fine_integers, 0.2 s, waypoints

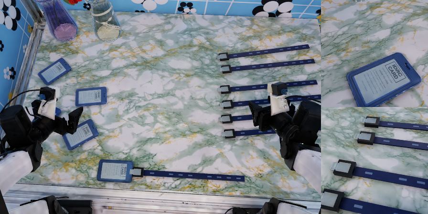R 343 -309 89, 82 26 -51, 29 -96 -2, 63. L 332 301 87, 81 -35 -46, -38 -92 3, 92. Camera 3 -5 852, 39 1 -92, 1 -100 -1
34268,-30911,8889,-25668,-3730,-14633,6333,33214,30144,8688,24625,-4631,14812,9240

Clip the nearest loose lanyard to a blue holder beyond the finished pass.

32483,-29438,9327,-24456,-6092,-13919,6240,31312,29594,9072,23771,-6297,14089,9240
